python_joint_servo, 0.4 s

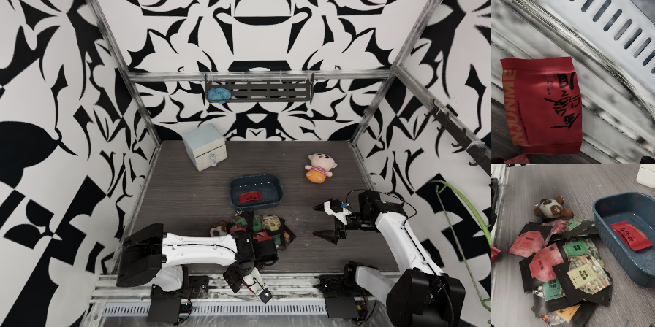R joints -12 61 41 -69 -67 -90, 176 -183 185, 19 90 -40, 98 -21 0, 88. L joints -79 84 52 -57 8 63, 23 71 67, -13 -3 -99, -62 78 6, 81. Camera -124 71 883, 63 -1 -78, -1 -100 0
right.servo_j([-0.213, 1.071, 0.710, -1.200, -1.167, -1.563])
right.gripper.move(0.088)
left.servo_j([-1.372, 1.466, 0.905, -0.988, 0.139, 1.099])
left.gripper.move(0.081)

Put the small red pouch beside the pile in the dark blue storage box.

left.servo_j([-1.371, 1.558, 0.798, -0.703, 0.189, 1.084])
